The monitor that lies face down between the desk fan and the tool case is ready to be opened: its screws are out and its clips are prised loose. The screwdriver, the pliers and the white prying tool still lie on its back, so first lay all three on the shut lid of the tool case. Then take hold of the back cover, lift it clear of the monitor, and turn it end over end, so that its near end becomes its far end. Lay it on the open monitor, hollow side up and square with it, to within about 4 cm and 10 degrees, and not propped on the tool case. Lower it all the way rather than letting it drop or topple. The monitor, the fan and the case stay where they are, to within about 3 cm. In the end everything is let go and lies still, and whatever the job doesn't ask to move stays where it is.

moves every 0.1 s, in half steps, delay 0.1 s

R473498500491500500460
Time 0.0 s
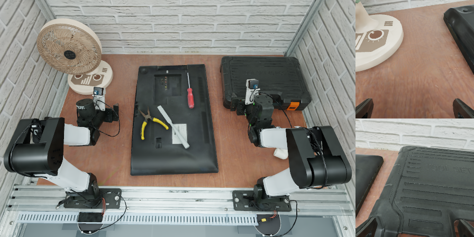C559 R569679383499532595600492504090 L420693380503548588599510492089

R448496501479500501460
R422486503470500501477
R417474505468504502500
R418482498462508501500
R420502490453510501500
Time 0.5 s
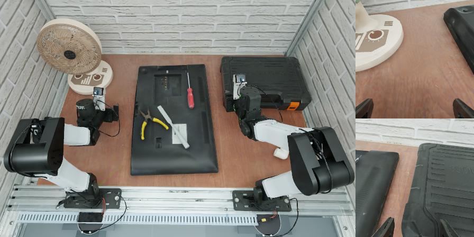C559 R554676385494544590599493510049 L420693380503548588599510492089

R420510486447512498500
R420520486444512496500
R417526482442512495500
R417524478440512494500
R419520474443512493500
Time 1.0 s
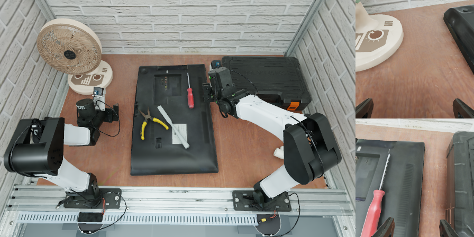C559 R532672386493566575599498512049 L420693380503548588599510492089

R421516473445510494500
R438516471450510492500
R452518471454508493500
R479520471466506492500
R497520471476504494500
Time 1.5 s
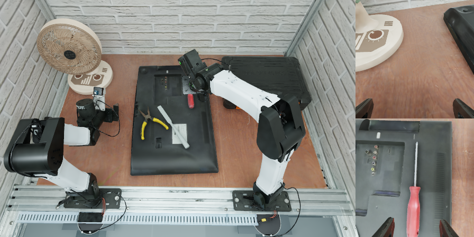C559 R515671387495583556600500509049 L420693380503548588599510492089

R508518475485504495500
R505512485490502497500
R503508490495502497500
R501506494
R500504496
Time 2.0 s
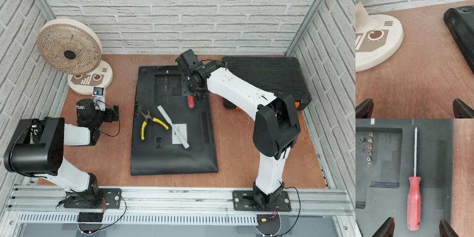C559 R515673384497587550600498508049 L420693380503548588599510492089

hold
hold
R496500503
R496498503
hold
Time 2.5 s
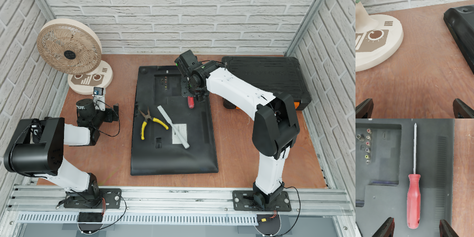C559 R515673383498587549600498508049 L420693380503548588599510492089

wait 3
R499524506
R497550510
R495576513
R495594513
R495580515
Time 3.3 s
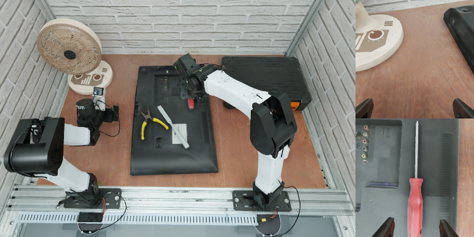C559 R514680384498588548600498508049 L420693380503548588599510492089

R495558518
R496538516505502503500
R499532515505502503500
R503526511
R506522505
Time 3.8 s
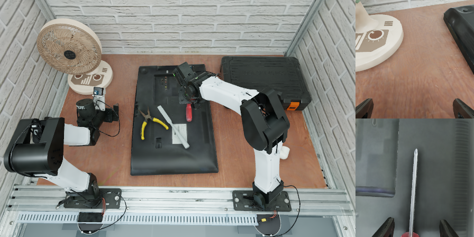C559 R513689386498587549600498508049 L420693380503548588599510492089

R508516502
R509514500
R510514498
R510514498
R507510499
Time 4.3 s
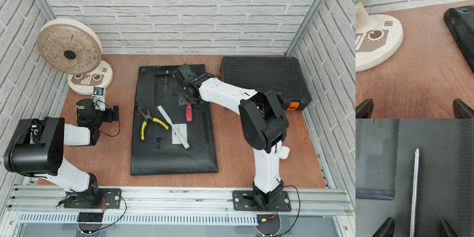C559 R512691386498587549600498508049 L420693380503548588599510492089

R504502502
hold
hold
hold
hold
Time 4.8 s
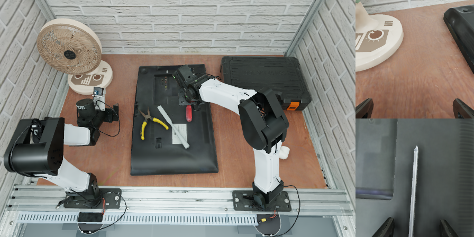C559 R513692386498587549600498508049 L420693380503548588599510492089

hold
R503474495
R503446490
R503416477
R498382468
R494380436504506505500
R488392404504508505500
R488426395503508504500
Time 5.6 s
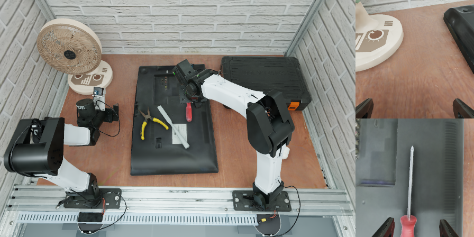C559 R514683383500588548600496506049 L420693380503548588599510492089

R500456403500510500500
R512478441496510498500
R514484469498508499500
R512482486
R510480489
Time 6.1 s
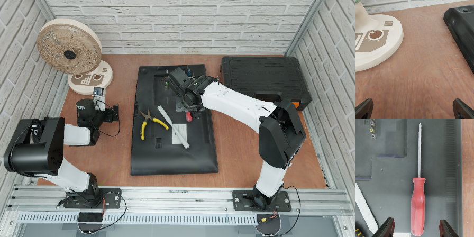C559 R511676368501587548600497503049 L420693380503548588599510492089

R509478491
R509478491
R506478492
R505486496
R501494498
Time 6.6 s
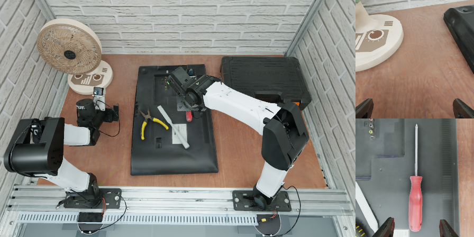C559 R512673367501587549600498502049 L420693380503548588599510492089

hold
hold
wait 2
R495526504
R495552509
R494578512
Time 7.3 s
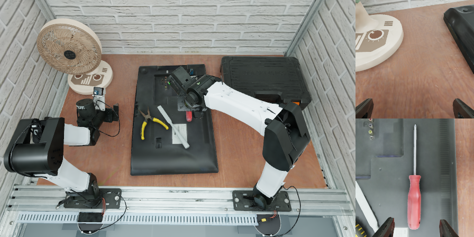C559 R512674367501587549600498502049 L420693380503548588599510492089

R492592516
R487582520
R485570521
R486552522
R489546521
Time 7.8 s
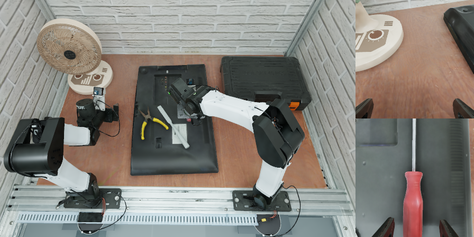C559 R512687367502588548600497502049 L420693380503548588599510492089

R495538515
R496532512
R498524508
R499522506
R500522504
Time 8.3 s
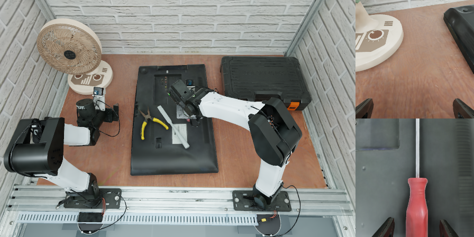C559 R511689369500587550600499501049 L420693380503548588599510492089

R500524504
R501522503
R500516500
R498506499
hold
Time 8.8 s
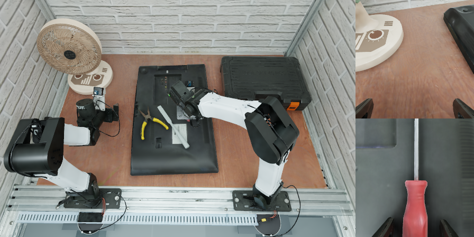C559 R511692370501587550600497502049 L420693380503548588599510492089

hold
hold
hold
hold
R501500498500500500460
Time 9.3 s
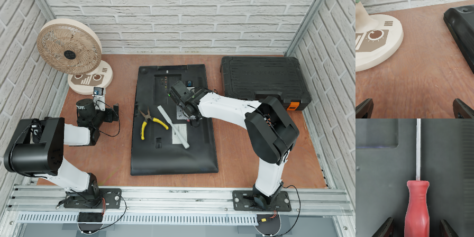C559 R511692370501587549600498502049 L420693380503548588599510492089

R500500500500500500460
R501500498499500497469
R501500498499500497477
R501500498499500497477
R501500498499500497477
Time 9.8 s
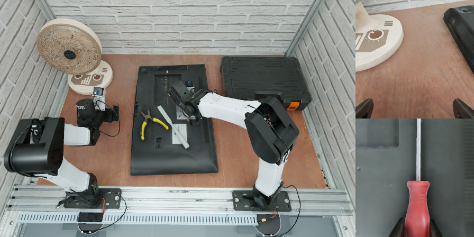C559 R511692370500587549600498502023 L420693380503548588599510492089

R501470494
R503438490
R517398497
R528362507
R564368537508502506490
R601388562508502506490
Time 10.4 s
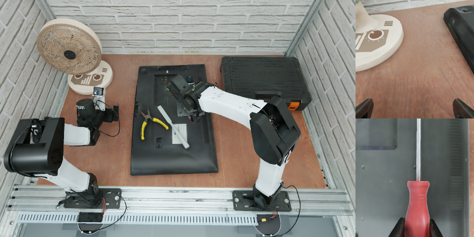C559 R513683370503589546600495503023 L420693380503548588599510492089

R626428580506502505490
R624454588
R609458589506492505490
R599454596510488507490
R598458604511488505490
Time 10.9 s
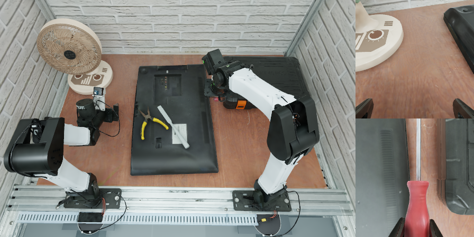C559 R541675385506589545600496495023 L420693380503548588599510492089

R599470604509488505490
R581498593507488504490
R564518582507488504490
R525534560509488505490
R498538548512488506490
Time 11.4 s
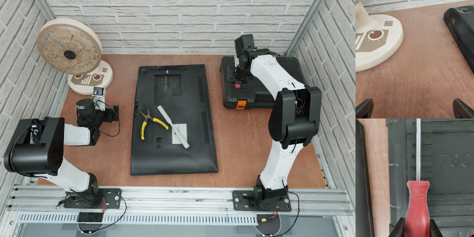C559 R564678400507590543600495494023 L420693380503548588599510492089

R483522538517490506490
R483516529515492505490
R486502527515496505490
R487498520512496504490
R488498514507496504490
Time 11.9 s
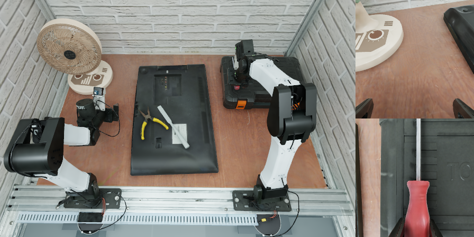C559 R564684404505589546600496497023 L420693380503548588599510492089

R489496512507496504490
R487496512505496503490
R488496510504496505490
R489496508504498505490
R490496506
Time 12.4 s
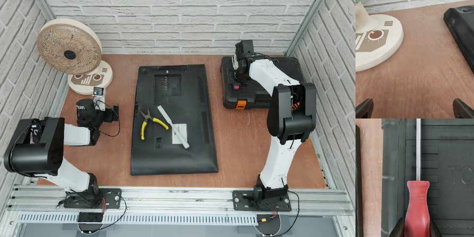C559 R563685405504588547600497498023 L420693380503548588599510492089

R493496505
R495496504
R498496504
R501496503
R502496501
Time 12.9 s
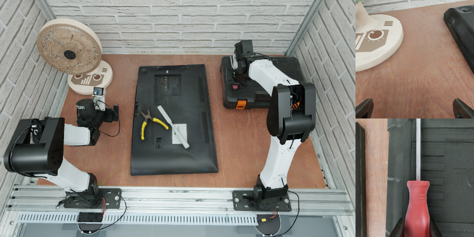C559 R562685406502588548600498499023 L420693380503548588599510492089

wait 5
R502498501501500498522
R502498501501500498522
R500498500500500500519
hold
hold
hold
R501472494
R500444491
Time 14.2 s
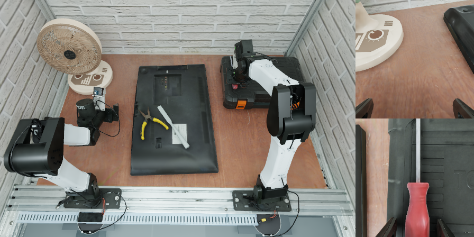C559 R562684406502587549600498499043 L420693380503548588599510492089

R497414485
R492390480502498501500
R459410439502488501500
R427434400500478500500
R402468371498472499500
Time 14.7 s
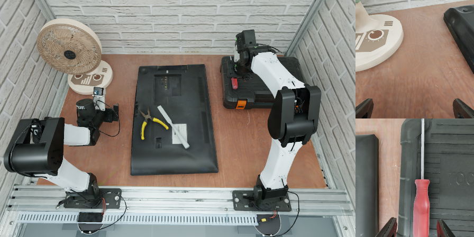C559 R559672403500587550600499502043 L420693380503548588599510492089

R392492364496470498500
R397504371498470499500
R404504379501472498500
R405498387504474500500
R403492390508476502500
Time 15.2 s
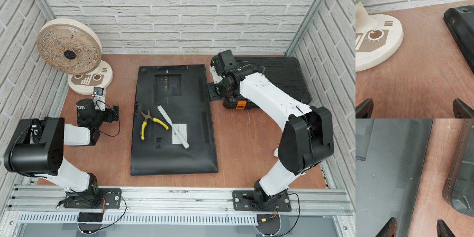C559 R535672375489589544596499527043 L420693380503548588599510492089

R403494390508476502500
R405496391506478501500
R410498396506480501500
R412500399506482501500
R428500412506486501500
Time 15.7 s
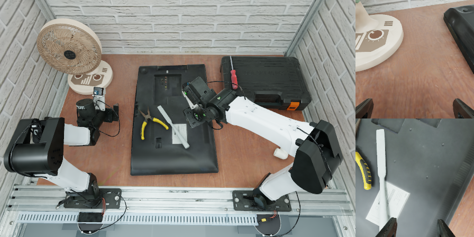C559 R512673351478588541587499549043 L420693380503548588599510492089

R439498426506488501500
R470494462506498501500
R492494489504504500500
R507496508504508500500
R510496512504508500500
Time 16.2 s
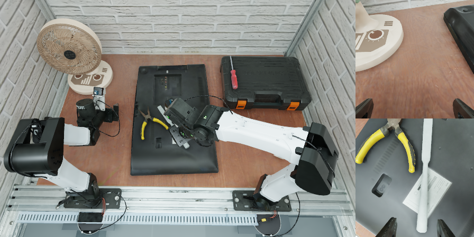C559 R500674337473588539582500557043 L420693380503548588599510492089

R510496512504506500500
R511496510504504500500
R509496509
R506496505
R504496502
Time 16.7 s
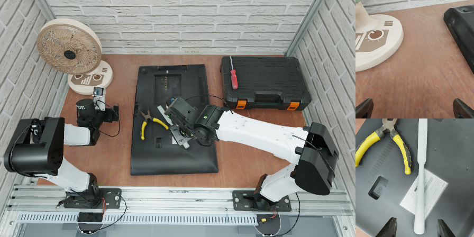C559 R501674339474588541583499555043 L420693380503548588599510492089

R503496499
R503496499
hold
hold
hold
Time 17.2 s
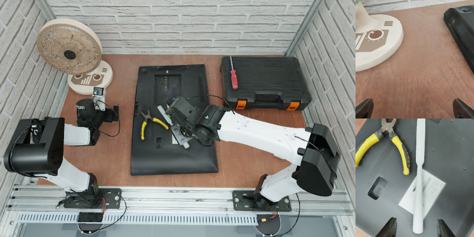C559 R502673339474587542583499555043 L420693380503548588599510492089

hold
R497528505498500499495
R495554511499502497495
R495578515
R488590519
R486580518
R483562516
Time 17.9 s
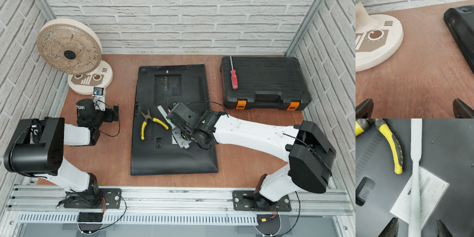C559 R503684340476588541584498554039 L420693380503548588599510492089

R481544515
R483538512
R487530507
R492524503
R493518501
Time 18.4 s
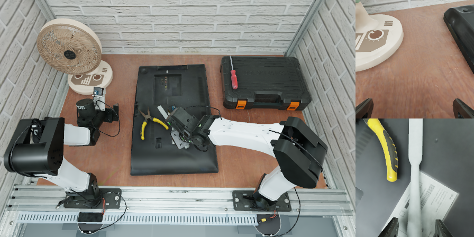C559 R501690342475587543585498553039 L420693380503548588599510492089

R496518500
R499520497
R499520497496498495500
R500518496
R499510497
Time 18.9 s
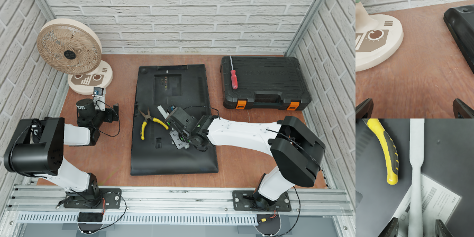C559 R500692343475587543584498554039 L420693380503548588599510492089

R499502497
hold
hold
R499502497499500502460
R499502497499500502460
R501502498500500500482
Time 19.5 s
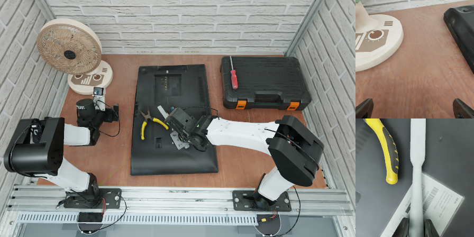C559 R500692342475587542584498554017 L420693380503548588599510492089

R501500498500500500485
R503502499500500500485
R503500499500500500485
R505466496
R506430492
R513382491500502500490
R517340493502504501490
